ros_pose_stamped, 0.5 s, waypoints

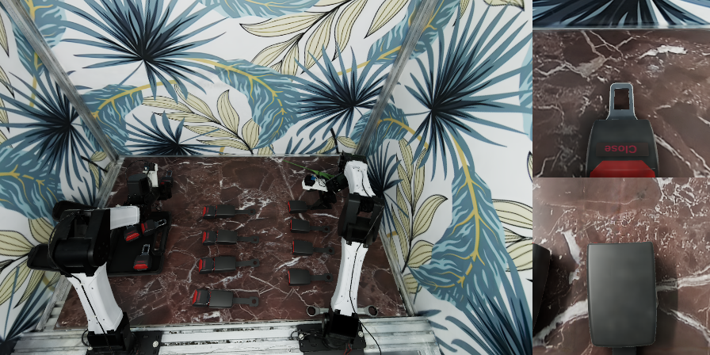R 456 -305 72, 0 63 -78, 100 1 0, 80. L 546 303 65, 86 -2 -50, -2 -100 0, 72. Camera -74 -72 894, 61 -6 -79, -4 -100 4
right_pose: {position: {x: 0.4557, y: -0.3047, z: 0.0715}, orientation: {x: -0.663, y: -0.670, z: -0.236, w: 0.235}}
right_gripper: {position: 0.0803}
left_pose: {position: {x: 0.5457, y: 0.3029, z: 0.0650}, orientation: {x: 0.867, y: -0.006, z: 0.498, w: 0.006}}
left_gripper: {position: 0.0718}

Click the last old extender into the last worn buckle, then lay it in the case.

right_pose: {position: {x: 0.4625, y: -0.2849, z: 0.0435}, orientation: {x: -0.646, y: -0.644, z: -0.294, w: 0.287}}
right_gripper: {position: 0.0810}
left_pose: {position: {x: 0.5757, y: 0.3016, z: 0.0350}, orientation: {x: 0.869, y: -0.004, z: 0.494, w: 0.006}}
left_gripper: {position: 0.0722}
